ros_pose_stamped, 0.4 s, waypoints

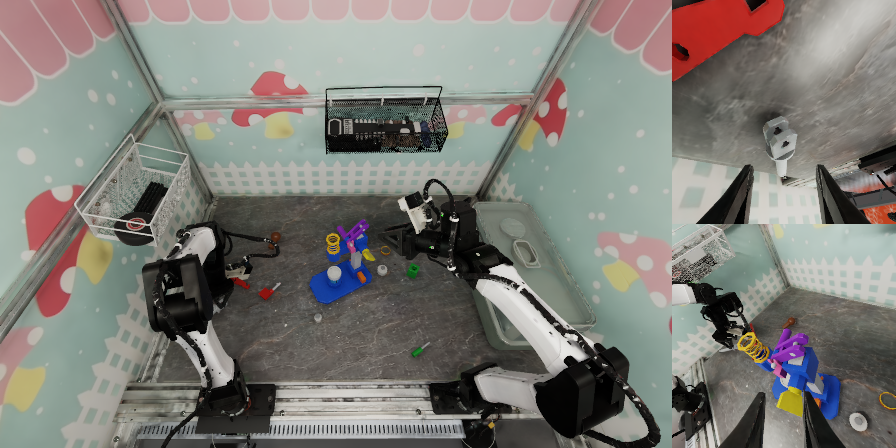R 327 -87 291, 48 79 -37, 70 -60 -39, 27. L 260 404 60, -31 15 -94, -71 -70 12, 47. Camera -115 47 883, 63 -1 -78, -1 -100 0
right_pose: {position: {x: 0.3266, y: -0.0868, z: 0.2913}, orientation: {x: -0.792, y: -0.245, z: -0.417, w: 0.373}}
right_gripper: {position: 0.0272}
left_pose: {position: {x: 0.2597, y: 0.4042, z: 0.0596}, orientation: {x: -0.905, y: 0.389, z: 0.175, w: 0.009}}
left_gripper: {position: 0.0471}

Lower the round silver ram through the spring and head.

right_pose: {position: {x: 0.3265, y: -0.0868, z: 0.2914}, orientation: {x: -0.792, y: -0.245, z: -0.418, w: 0.373}}
left_pose: {position: {x: 0.2537, y: 0.4107, z: 0.0200}, orientation: {x: -0.905, y: 0.392, z: 0.166, w: 0.000}}
left_gripper: {position: 0.0462}
